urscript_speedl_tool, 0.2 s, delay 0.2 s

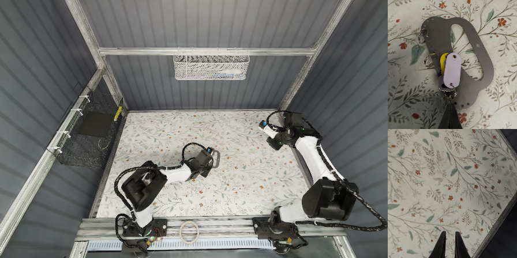R 395 719 478, -11 86 49, 70 -28 66, 12. L 60 873 404, 33 81 49, 83 0 -56, 2. Camera 900, 0 79 61, 100 0 0

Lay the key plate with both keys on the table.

speedl(in_tool([0.000, 0.000, 0.000, 0.00, 0.00, 0.00]), a=5) # right
rq_move(221) # right
speedl(in_tool([-0.008, -0.001, 0.000, 0.00, 0.00, 0.00]), a=5) # left
rq_move(204) # left
